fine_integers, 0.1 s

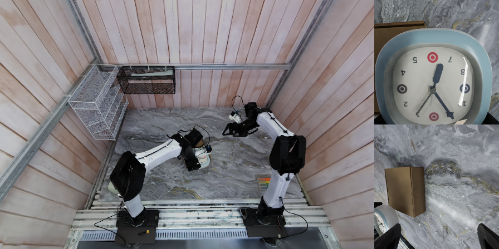R 408 -191 137, 10 57 -81, 24 -81 -54, 92. L 258 25 101, 11 -28 -95, -96 -27 -3, 91. Camera -121 61 878, 64 0 -77, -1 -100 -1
40835,-19140,13653,-25219,-2720,-2298,9196,25834,2531,10111,23517,-17966,3904,9103

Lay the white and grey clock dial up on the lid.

40830,-19115,13671,-25201,-2722,-2298,9248,30645,4063,10021,22755,-18229,3613,6507
